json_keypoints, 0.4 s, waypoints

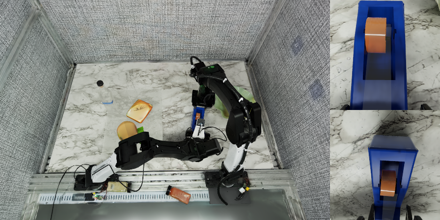R 317 -196 139, -5 2 -100, -16 -99 -1, 43. L 226 -185 49, 82 -17 -55, -20 -98 1, 65. Camera -167 -19 965, 50 0 -87, -2 -100 -1
{"right": {"points": [322.9, -198.6, 259.3, 322.0, -164.9, 139.9, 311.8, -227.2, 139.1]}, "left": {"points": [128.2, -164.7, 114.9, 217.8, -226.6, 49.1, 234.5, -143.6, 48.1]}}

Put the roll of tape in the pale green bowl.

{"right": {"points": [321.8, -199.3, 266.3, 319.8, -166.3, 146.6, 307.7, -229.2, 146.6]}, "left": {"points": [129.7, -163.2, 107.4, 221.4, -213.5, 40.5, 233.8, -150.7, 40.9]}}
